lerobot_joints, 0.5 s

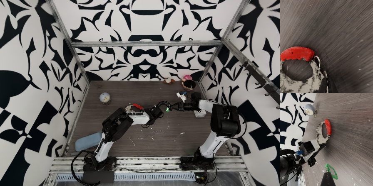R joints -6 106 59 -27 -66 -9, 363 -191 116, 22 90 -38, 37 -43 -82, 1. L joints -53 121 75 -23 -34 -1, 340 9 25, 61 11 -78, -54 -66 -52, 1. Camera -116 62 885, 62 -1 -78, -1 -100 1
{"right_j1.pos": -6.1, "right_j2.pos": 106.2, "right_j3.pos": 59.3, "right_j4.pos": -26.8, "right_j5.pos": -66.1, "right_j6.pos": -8.5, "right_grip.pos": 1, "left_j1.pos": -52.7, "left_j2.pos": 121.1, "left_j3.pos": 75.1, "left_j4.pos": -22.6, "left_j5.pos": -33.6, "left_j6.pos": -0.8, "left_grip.pos": 2}

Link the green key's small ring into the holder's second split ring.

{"right_j1.pos": -6.1, "right_j2.pos": 106.2, "right_j3.pos": 59.3, "right_j4.pos": -26.8, "right_j5.pos": -66.1, "right_j6.pos": -8.5, "right_grip.pos": 0, "left_j1.pos": -52.2, "left_j2.pos": 118.0, "left_j3.pos": 75.7, "left_j4.pos": -25.3, "left_j5.pos": -32.1, "left_j6.pos": 4.1, "left_grip.pos": 0}
